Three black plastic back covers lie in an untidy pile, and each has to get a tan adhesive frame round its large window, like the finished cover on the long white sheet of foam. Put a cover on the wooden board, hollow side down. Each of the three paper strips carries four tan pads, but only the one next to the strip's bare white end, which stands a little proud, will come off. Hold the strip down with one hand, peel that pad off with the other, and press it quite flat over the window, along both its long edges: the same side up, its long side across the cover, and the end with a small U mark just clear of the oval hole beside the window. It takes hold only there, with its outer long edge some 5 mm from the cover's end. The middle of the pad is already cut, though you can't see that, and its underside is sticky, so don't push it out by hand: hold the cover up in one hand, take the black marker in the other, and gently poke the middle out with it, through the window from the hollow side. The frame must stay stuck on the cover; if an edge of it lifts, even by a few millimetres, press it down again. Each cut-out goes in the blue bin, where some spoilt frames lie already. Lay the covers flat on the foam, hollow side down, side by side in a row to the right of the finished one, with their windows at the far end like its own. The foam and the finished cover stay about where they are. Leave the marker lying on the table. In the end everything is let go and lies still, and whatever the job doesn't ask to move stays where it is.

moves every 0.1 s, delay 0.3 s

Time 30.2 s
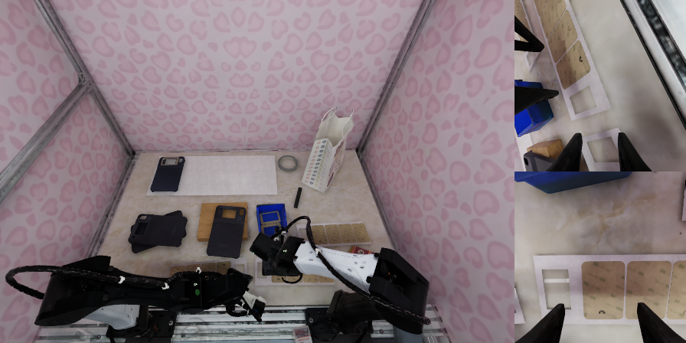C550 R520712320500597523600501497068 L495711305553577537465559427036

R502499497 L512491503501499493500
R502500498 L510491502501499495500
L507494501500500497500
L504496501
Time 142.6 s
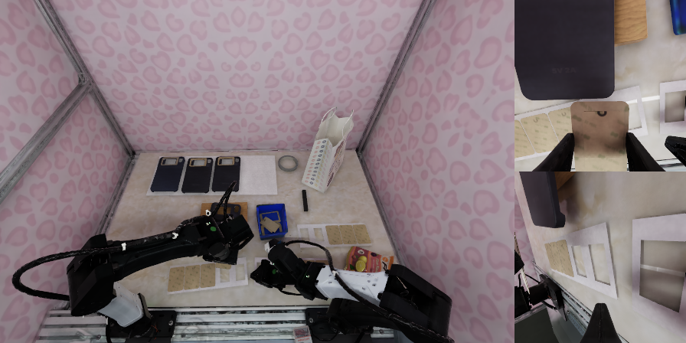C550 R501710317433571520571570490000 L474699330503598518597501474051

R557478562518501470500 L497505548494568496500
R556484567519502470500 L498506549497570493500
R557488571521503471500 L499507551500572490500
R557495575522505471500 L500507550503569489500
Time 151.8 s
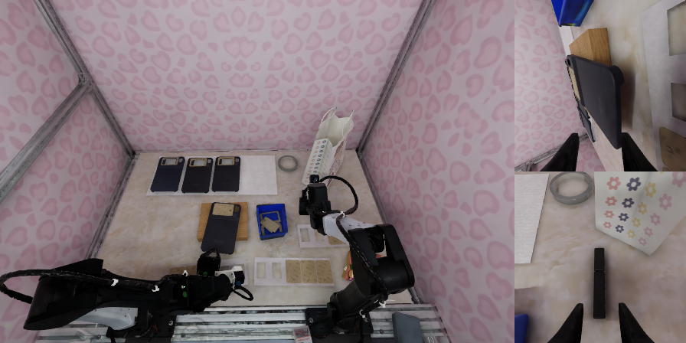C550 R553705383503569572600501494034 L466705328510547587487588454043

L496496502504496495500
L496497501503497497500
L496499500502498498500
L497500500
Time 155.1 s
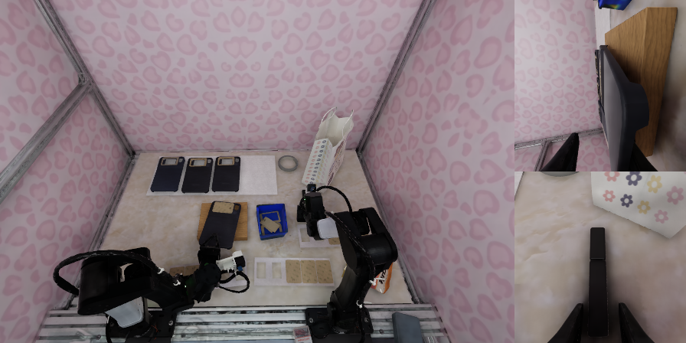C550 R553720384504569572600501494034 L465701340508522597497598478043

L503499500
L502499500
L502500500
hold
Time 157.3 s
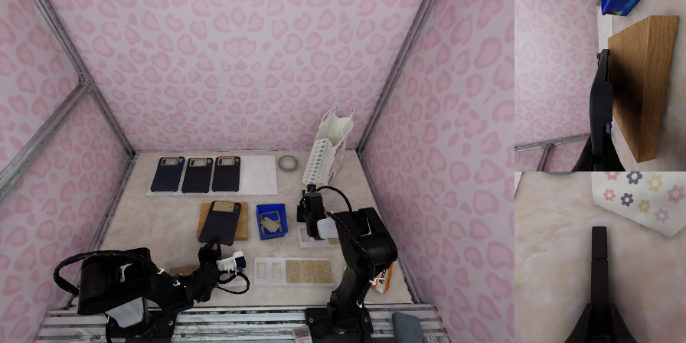C550 R553720384504569572600501494016 L467700340511521597497598479008

L496505499496498503500
L495497499496499507500
L493489498497500511500
L497476497496500497500
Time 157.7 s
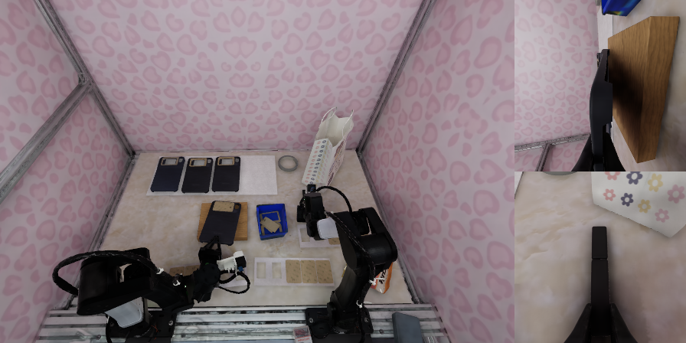C550 R553720384504569572600501494016 L467700340510521597498598479008

L503465498496499480500
L514457498492497454500
L521456498487496436500
L526461497482496426500
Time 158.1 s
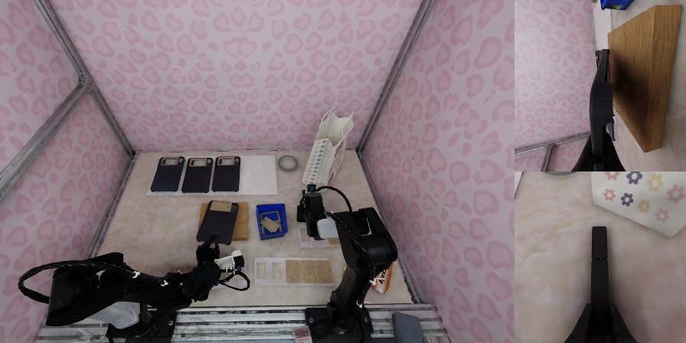C550 R553720384504569572600501494016 L465693339510525596499597475008

L528464497479496421500
L530469497476496418500
L530471498474495415500
R501498498498501500500 L530477498472495415500
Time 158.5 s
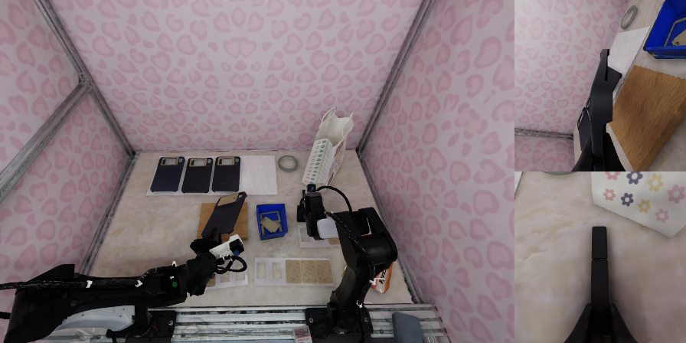C550 R553720384504570572600501494016 L472679338522526594558574466008

R501497496496501500500 L531481498471495416500
R500487489491499499500 L531488498469495416500
R499479480487497499500 L533490500467495416500
R492470466481489496500 L534499500464495417500
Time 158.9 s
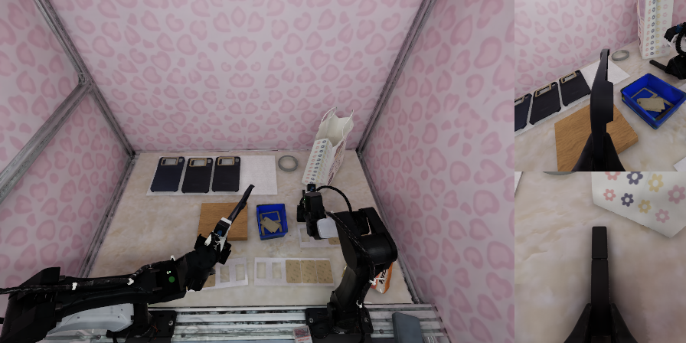C550 R553720384504570571600501494016 L478675338536528589592505461008

R483467455476481493500 L532506499462496418500
R475465442469473491500 L530514497460497421500
R471465430463468489500 L529516496458497423500
R472460426458466489500 L525511498467497437500
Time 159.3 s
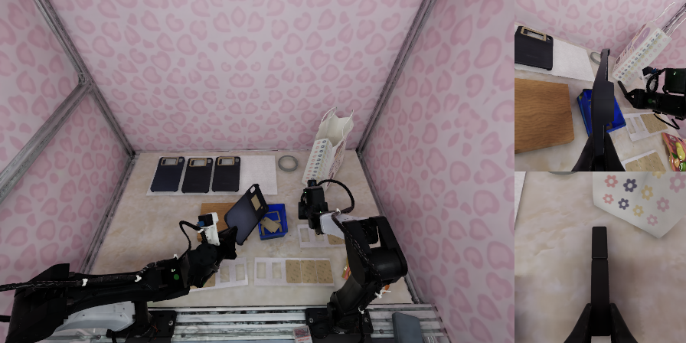C550 R552709380503578563600497499016 L485678338548527583571432482008

R474456423456466488500 L521507500476498450500
R475453418450463486500 L513500501491500469500
R475457412444459484500 L506498502502501484500
R468477440459466487500 L502496501505501492500
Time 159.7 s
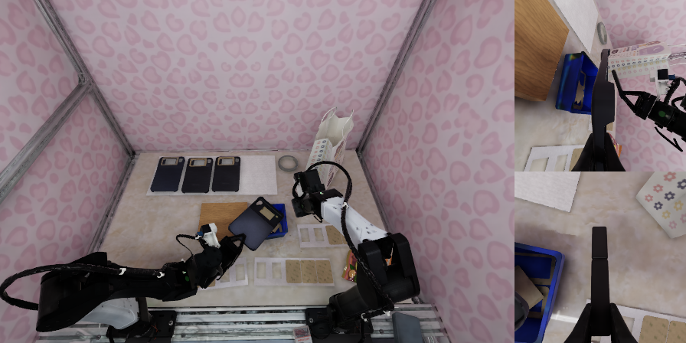C550 R541690368496591540595491531016 L490691337557530577525405518008

R464490469477474493500 L501496501504501496500
R479500480487485497500 L501492501504501496500
R492501486492493499500 L501491501504501496500
R501502487493497499500 L501491501504501496500
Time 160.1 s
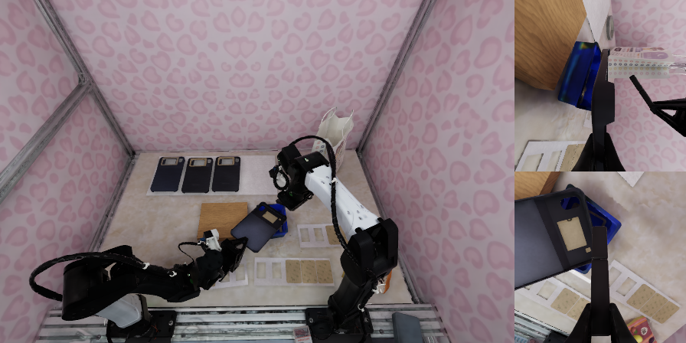C550 R527677358499600509576495564016 L491696337558528576518404522008

R502502488494498499500 L501491501504501496500
R502502490494499500500 L501491501504501496500
R502502491495499500500 L501491501504501496500
R501502492495499500500 L502492502504501497500
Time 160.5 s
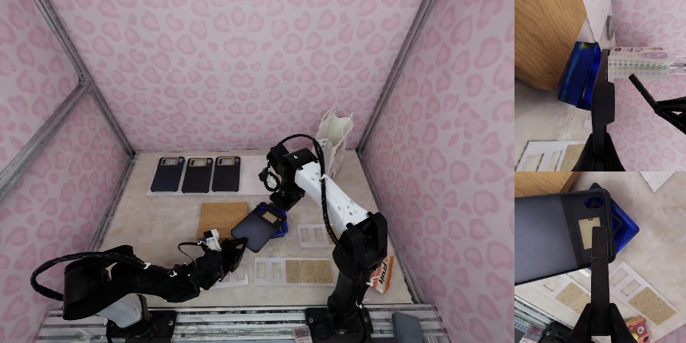C550 R524677357499600508573496569016 L491695337558528576517404522008

R500502494497499500500 L502492502503501497500
R500502497 L502493501503501498500
R500501499 L502495500
L501498500
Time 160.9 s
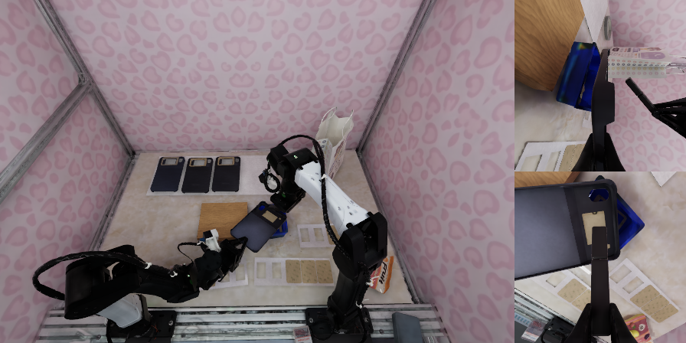C550 R525677355499600504572498570016 L491695338559525577516403520008

hold
hold
L500502499
hold
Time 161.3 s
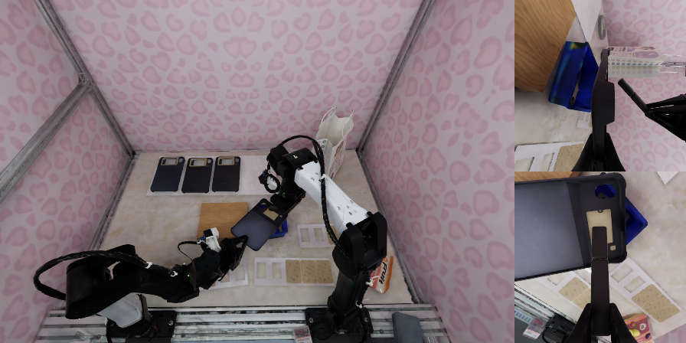C550 R524677355499600503572499570016 L491693338560523577514403518008

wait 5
R500503501
R499505503501500501500
R498512505502500501500
R498520506
R499522504
R500519503
R500516502
R500514502503500502500
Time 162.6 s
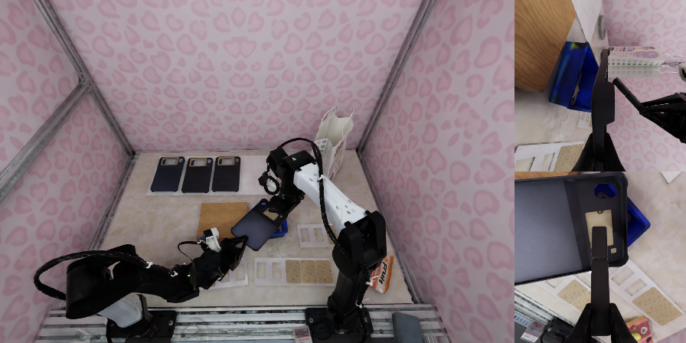C550 R524682355499600503571499570016 L491693338560523577514403518008

R501511500502500501500
R502509498500500500500
R501504499
R501503500
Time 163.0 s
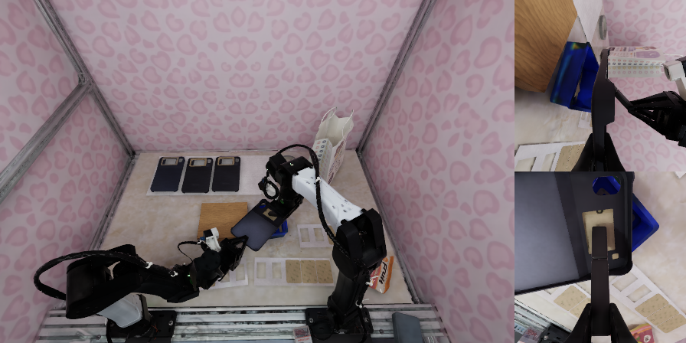C550 R524688355499600502571499570016 L491694338560524577515403518008

R503500497
R504496494498500499500
R507484489496500498500
R509473484493500497500
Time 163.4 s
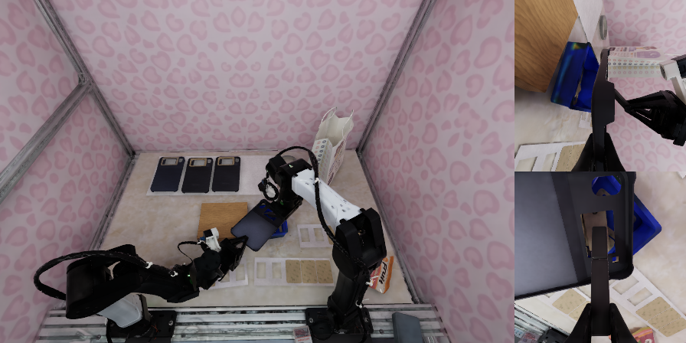C550 R524689356499600502571499570016 L491694338560524577515403518008

R504466495499500499500
R499468504503500502500
R499482503
R501491501
R502497499
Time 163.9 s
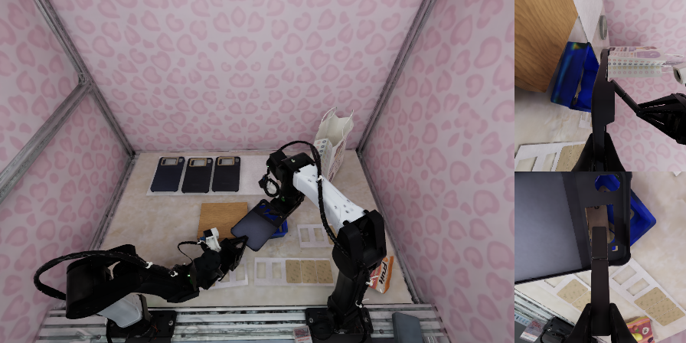C550 R525681355499600502571499570016 L491694338560524577515403518008

R501498499
R501498500
R500497500
R500497500
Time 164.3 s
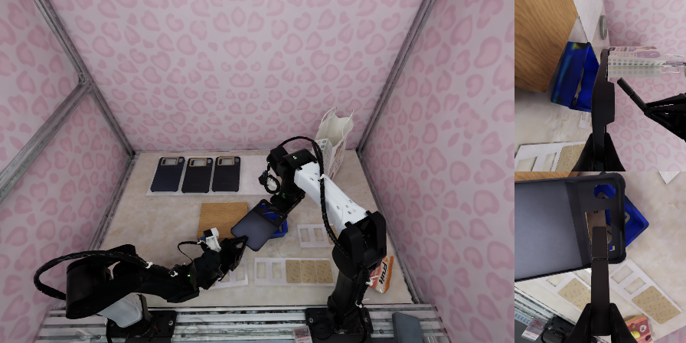C550 R525679355499600503571499570016 L491694338560524577515403518008

R500498500
hold
hold
hold
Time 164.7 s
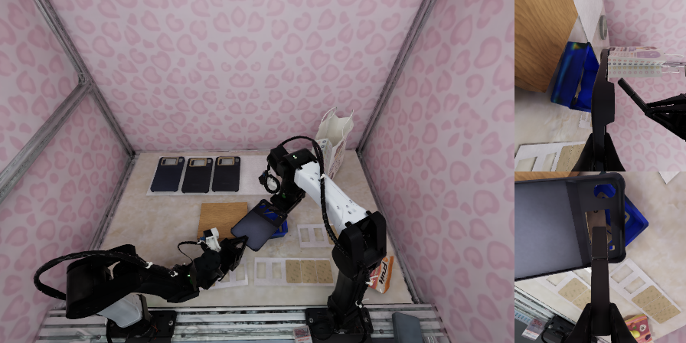C550 R525678355499600503571499570016 L491694338560524577515403518008

R501495502504501501500
R501491504507502503500
R509485524519513508500
R517479542530523512500
R528491559539533517500 L499502500498500501500
R532505573545538519500 L498505499496500502500
R533524572545537519500 L497501500497500507500
R531530572546535518500 L497496501499501511500
